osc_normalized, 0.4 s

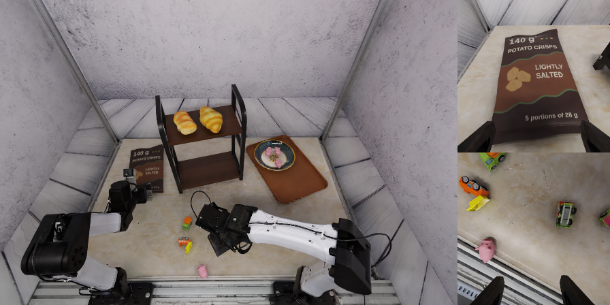R 139 -43 137, 21 14 -97, 51 -86 -1, 57. L 388 333 86, 87 11 -48, 11 -99 -4, 87. Camera -130 -59 886, 66 0 -75, -1 -100 -1

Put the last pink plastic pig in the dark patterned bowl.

[-0.213, 0.184, -0.083, 0.045, 0.023, 0.086, -0.33, 0.000, 0.000, 0.000, 0.000, 0.000, 0.000, -1.00]
